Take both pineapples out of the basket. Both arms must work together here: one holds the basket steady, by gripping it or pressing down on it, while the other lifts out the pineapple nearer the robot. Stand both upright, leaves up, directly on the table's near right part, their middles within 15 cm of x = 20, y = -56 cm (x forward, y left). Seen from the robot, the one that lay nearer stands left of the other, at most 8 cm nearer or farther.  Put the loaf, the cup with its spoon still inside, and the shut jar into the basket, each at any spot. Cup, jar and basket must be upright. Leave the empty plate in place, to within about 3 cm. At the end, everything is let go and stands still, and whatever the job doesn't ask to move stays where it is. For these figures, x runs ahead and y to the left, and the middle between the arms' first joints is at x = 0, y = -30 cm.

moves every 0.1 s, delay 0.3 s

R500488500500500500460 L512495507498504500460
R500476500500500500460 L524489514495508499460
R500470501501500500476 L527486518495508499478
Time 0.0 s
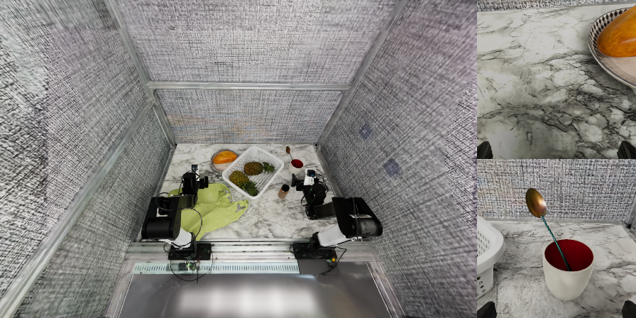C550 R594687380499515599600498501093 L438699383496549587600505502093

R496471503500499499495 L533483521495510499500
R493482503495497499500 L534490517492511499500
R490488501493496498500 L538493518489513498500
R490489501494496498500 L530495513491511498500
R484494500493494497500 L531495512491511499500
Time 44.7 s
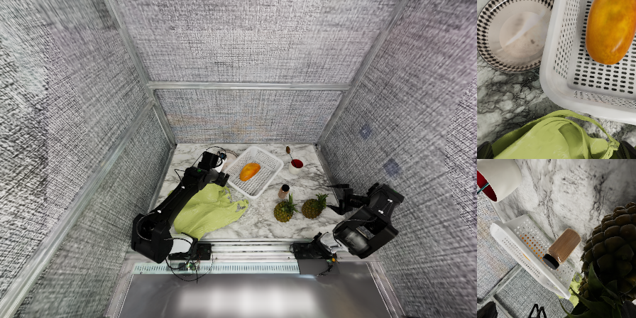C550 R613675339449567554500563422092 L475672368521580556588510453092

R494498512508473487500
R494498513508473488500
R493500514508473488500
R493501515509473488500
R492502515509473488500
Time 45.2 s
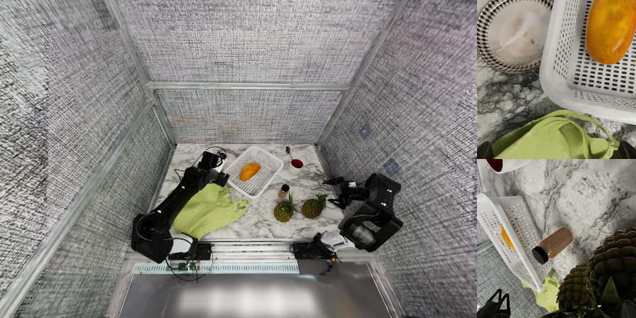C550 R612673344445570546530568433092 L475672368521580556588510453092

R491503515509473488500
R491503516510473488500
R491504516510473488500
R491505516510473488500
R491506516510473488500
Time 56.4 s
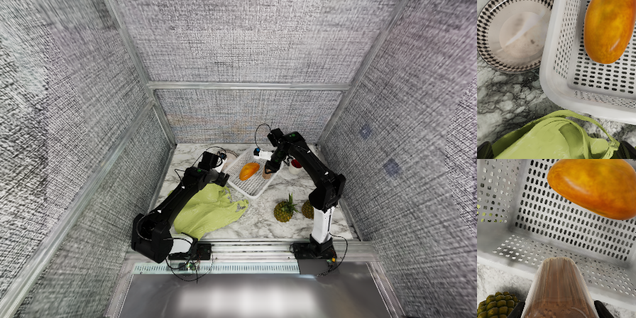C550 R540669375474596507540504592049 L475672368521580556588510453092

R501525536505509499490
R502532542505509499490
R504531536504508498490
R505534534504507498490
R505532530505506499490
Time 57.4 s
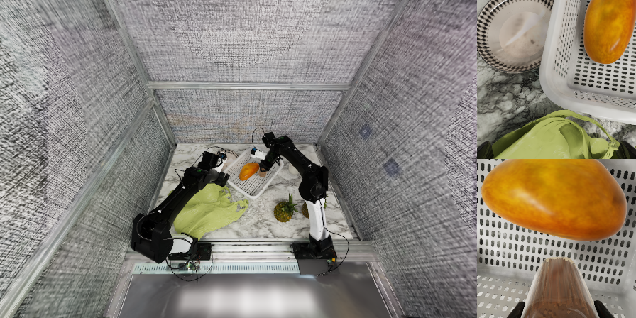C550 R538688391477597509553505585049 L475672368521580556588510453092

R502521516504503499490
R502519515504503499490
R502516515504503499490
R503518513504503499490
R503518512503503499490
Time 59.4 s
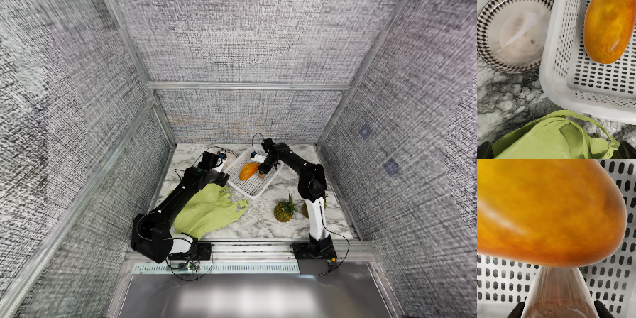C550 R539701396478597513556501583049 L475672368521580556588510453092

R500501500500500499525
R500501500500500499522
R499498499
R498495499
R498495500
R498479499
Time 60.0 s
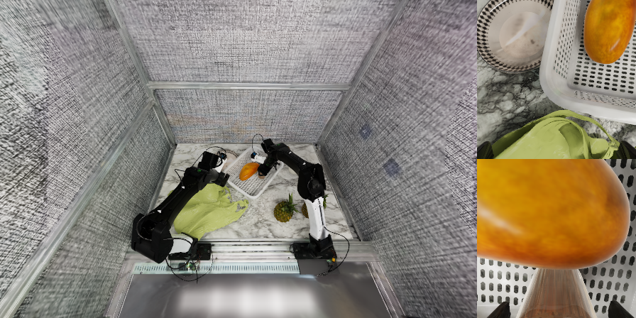C550 R540703396479597513556501583072 L475672368521580556588510453092

R499464500
R499446499
R501440495
R514459487498502500500
R526481479497505500500
R540502475497509500500
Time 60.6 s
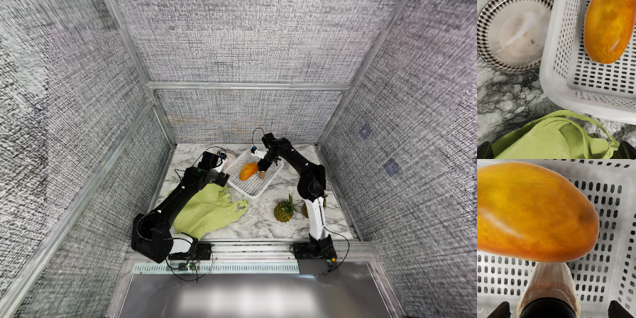C550 R538689399477595519557498582073 L475672368521580556588510453092

R546495484503513502500
R543485496511514505500
R540477509513514505500
R539477515511514503500
R540480518508514502500
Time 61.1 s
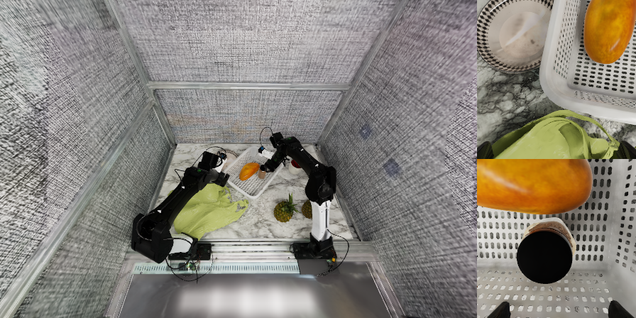C550 R550687392480597515564501577073 L475672368521580556588510453092

R530486511505511501500
R531487508504511501500
R533488508504512501500
R540488509505513501500
R534488507505511501500
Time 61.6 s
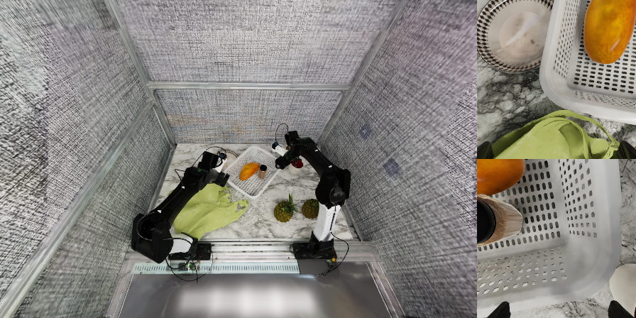C550 R566684396482595526577498563073 L475672368521580556588510453092

R534491507505511500463
R534494507505512500463
R539496508505513500480
R532495506505511500500
R534495508505512500500
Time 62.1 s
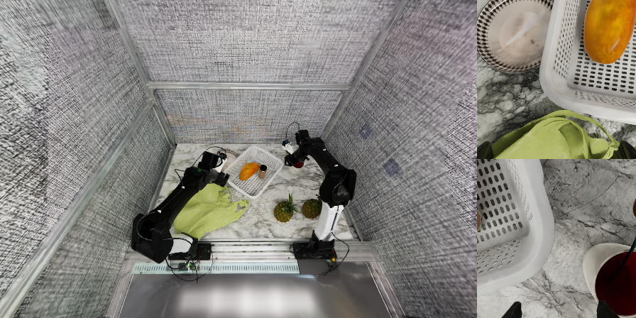C550 R580684400486595529586497551046 L475672368521580556588510453092

R533496509505512500500
R534498510504512500500
R533500510504511500500
R528502509503509500500
R521503509502507500500
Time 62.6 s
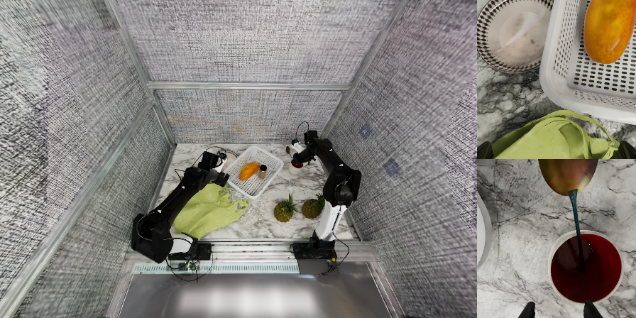C550 R593685403491594534593496536036 L475672368521580556588510453092

R517504508502506500500
R515502508502505500500
R514499508503505499500
R513498508503504499500
R512498509503504499500
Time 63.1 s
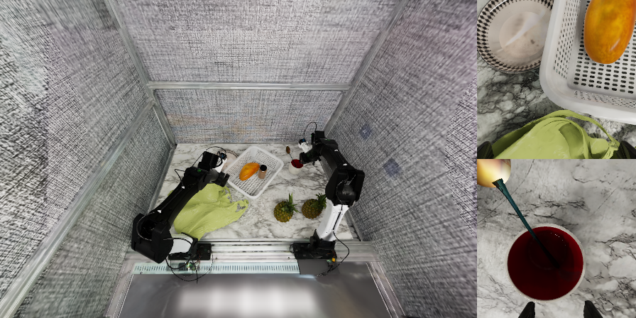C550 R603687404494593536597496526036 L475672368521580556588510453092

R512498509503504500500
R512499508503504500500
R509498507503503500500
R506498506
R503498505
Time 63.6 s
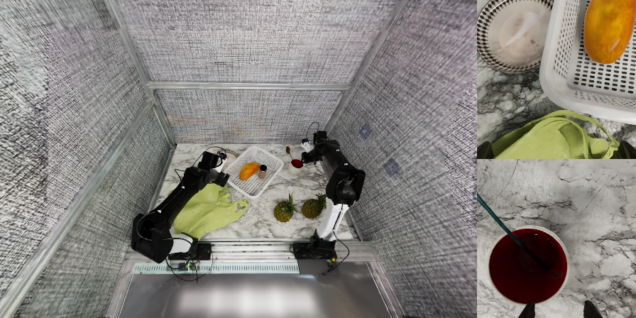C550 R607687405496593536598496521036 L475672368521580556588510453092

R503498505
R503498504
R503498504
R502498504
R502499503
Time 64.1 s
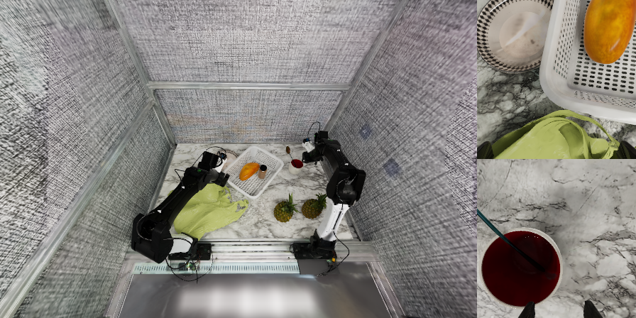C550 R608687406497593537598496519036 L475672368521580556588510453092

R501499502
hold
hold
hold
hold
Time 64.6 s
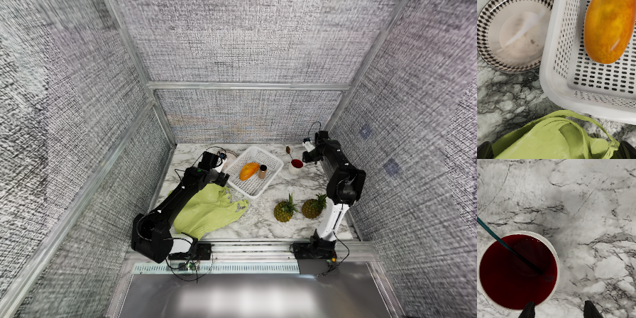C550 R609687407497592539598495519036 L475672368521580556588510453092

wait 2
R499510506
R498520513
R498519511
R497520510
R497516509
R496517508
R496518505
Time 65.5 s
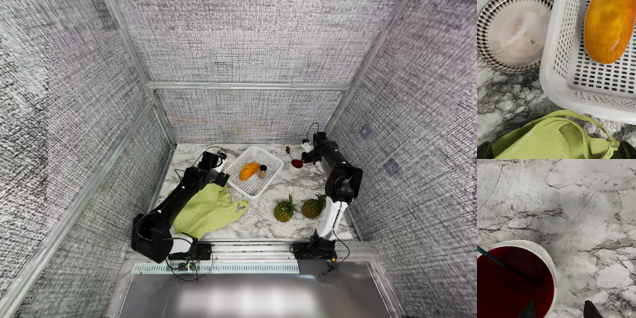C550 R609692410497592538598495518036 L475672368521580556588510453092

R496519501
R496519498
R496518497
R496518497
R496518497
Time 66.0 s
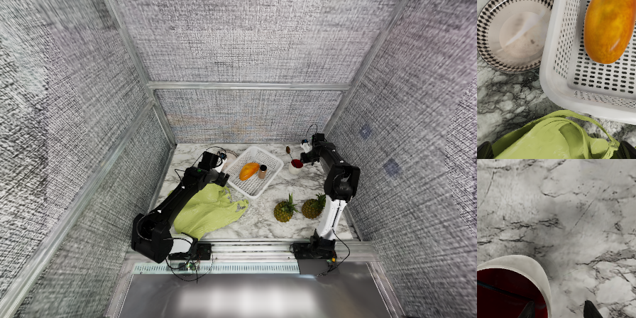C550 R610696413498591540598495518036 L475672368521580556588510453092

R495519496
R495517495
R495514495
R495510496
R495509496
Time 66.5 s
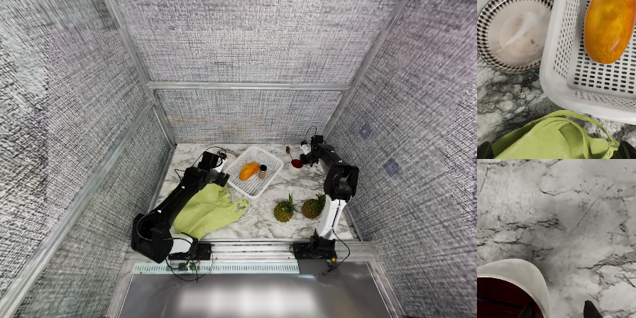C550 R610700414498591541598494517036 L475672368521580556588510453092

R495509495497499500500
R495509495497499500500
R496506496
R496503497
R498501498
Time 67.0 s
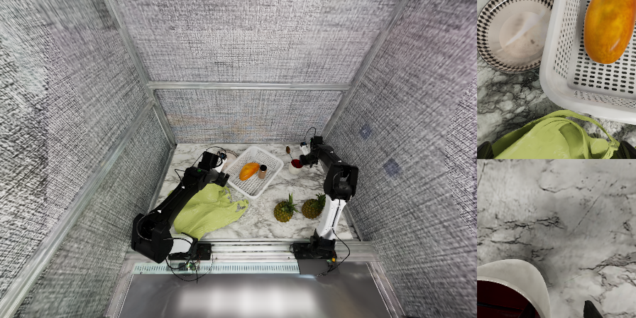C550 R610702413498592540598495517036 L475672368521580556588510453092

hold
R500500499499500500464
R500499499500500500464
R500499499500500500486
R501499499500500500493
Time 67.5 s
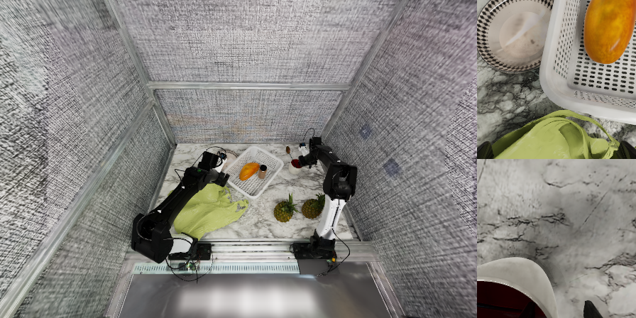C550 R609703413498592539598495518025 L475672368521580556588510453092

R501499499500500500493
R501499499500500500493
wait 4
R500486499
R500473499
R494453493500497500493
R488434490502495500493
R477421486505490500493
